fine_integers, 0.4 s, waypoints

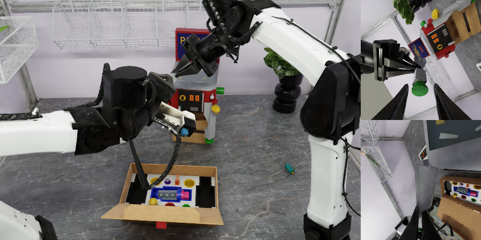R 337 5 324, 16 75 -64, -31 -58 -76, 8. L 275 39 319, 93 -35 -11, 9 51 -85, 46. Camera -357 22 678, 81 -3 -58, -4 -100 0
33710,524,32445,-22198,4414,-165,776,27530,3874,31906,-5906,16889,-10281,4641

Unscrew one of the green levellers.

33710,525,32444,-22199,4396,-174,0,27590,3800,32024,-5837,16823,-10302,4682
